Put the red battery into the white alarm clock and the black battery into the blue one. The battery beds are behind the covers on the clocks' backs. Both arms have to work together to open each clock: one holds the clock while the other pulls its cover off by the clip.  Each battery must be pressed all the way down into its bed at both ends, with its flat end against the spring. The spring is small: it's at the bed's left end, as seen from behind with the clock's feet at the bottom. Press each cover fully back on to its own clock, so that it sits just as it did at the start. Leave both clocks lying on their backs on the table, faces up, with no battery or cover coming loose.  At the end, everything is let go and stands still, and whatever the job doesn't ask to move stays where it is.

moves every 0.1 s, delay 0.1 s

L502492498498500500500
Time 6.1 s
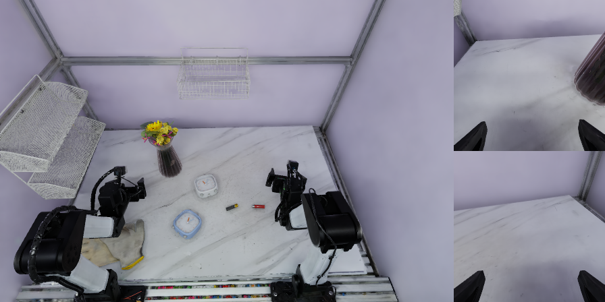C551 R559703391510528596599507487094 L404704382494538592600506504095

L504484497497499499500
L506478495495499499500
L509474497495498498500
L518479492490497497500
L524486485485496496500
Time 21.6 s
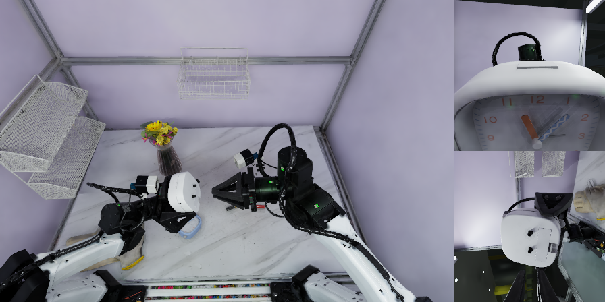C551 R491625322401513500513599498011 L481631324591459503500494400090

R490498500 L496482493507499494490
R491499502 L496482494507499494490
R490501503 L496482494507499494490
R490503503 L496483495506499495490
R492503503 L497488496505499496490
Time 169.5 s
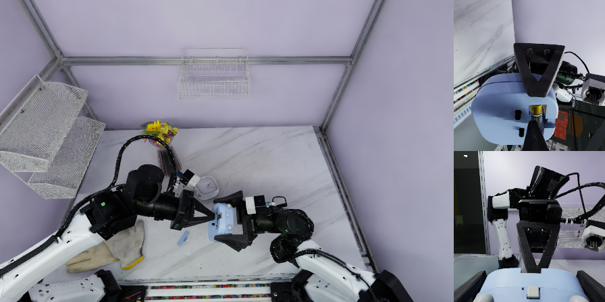C551 R492644315404473495494501600089 L491644316593537497537407499000

L500498500
hold
hold
hold
hold
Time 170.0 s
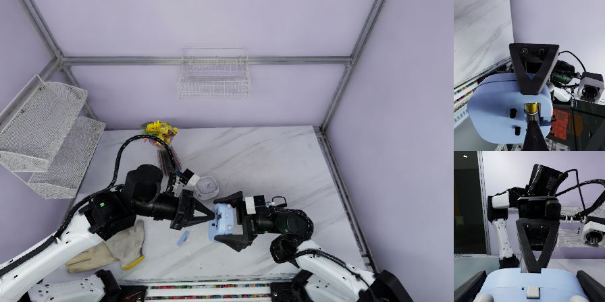C551 R492645315404473495494502600089 L491644316593536497536407498000

hold
R498497500501499500490
R497495500
R494491499502498501490
R492486499502497501490
R487477497504495503490
R485469496506494504490
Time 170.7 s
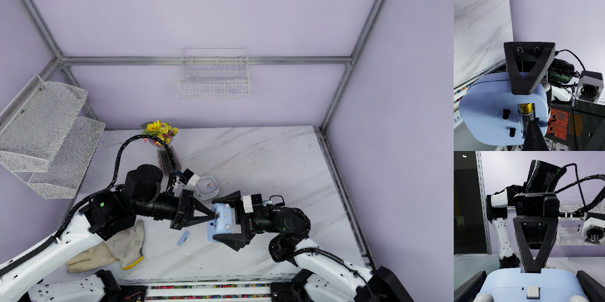C551 R490645315404474494493504600089 L491644316593536497536407498000

R489473496505496504490
R493478495505496504490 L503505500
R496483495505497503490 L506509499497502503500
R497484495504498503490 L506510500497502503500
R497484495504498503490 L506510500497502503500
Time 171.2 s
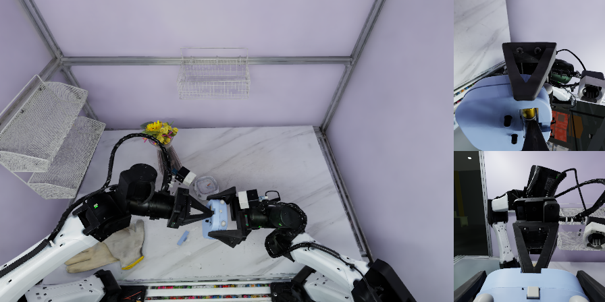C551 R488642316404473492491502600089 L490641317594534500534406497000

R497484495504498503490 L506510500497502503500
R497484495504498503490 L506510500497502503500
R497484495504498503490 L506510500497502503500
R497484495504498503490 L506511500497502503500
R497484495504498503490 L506510500497502503500
R497484495504498503490 L506511500497502503500
R497484495504498503490 L506510500497502503500
R497484495504498502490 L506511500497502503500
R504491496504500502490 L506510499497502503500
R512498497503503502490 L506510499497502503500
R519505497503506501490 L493510500498503506514
R523512497502507500490 L479508501500504509505
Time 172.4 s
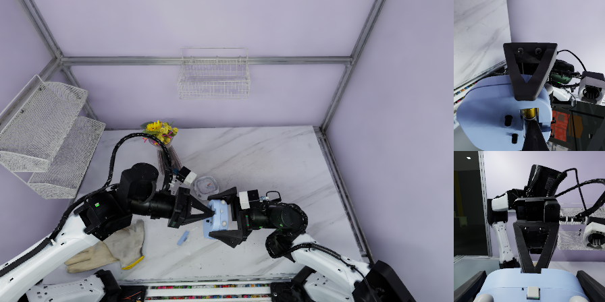C551 R489643316404473493492502600089 L490642317593536499536407498001

R517507498502505500490 L469515502503505514500
R507504499 L466523503505507518500
L471540500504510522507
L473552499503511525507
L474555499503511526506
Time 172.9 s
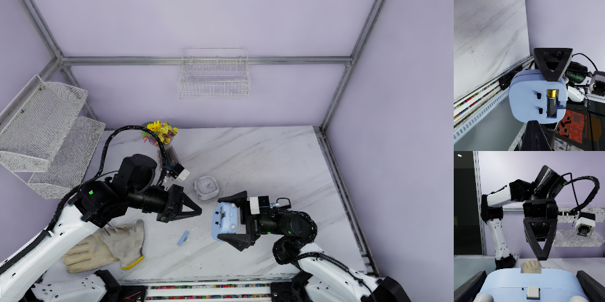C551 R494645316404473499498501600089 L482648320586551497550414491003

L473552500505510526500
L474549503507509526500
R501499498 L474549504508509526500
R501499498 L475549506508509526506
R501498498 L475551506507509527506
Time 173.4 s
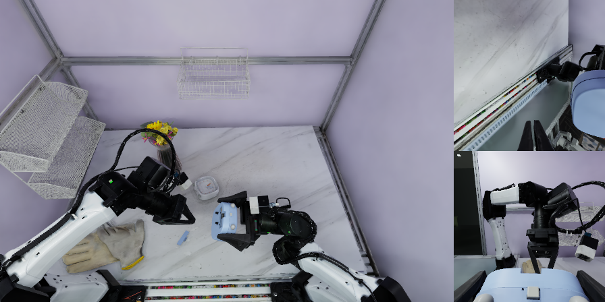C551 R494645316404473499498502600089 L476665321569571491569430481006

R500499498 L475553505506508527505
L476555503506509528500
L475557501505509529500
L475557502505508529500
L475556503506508529500
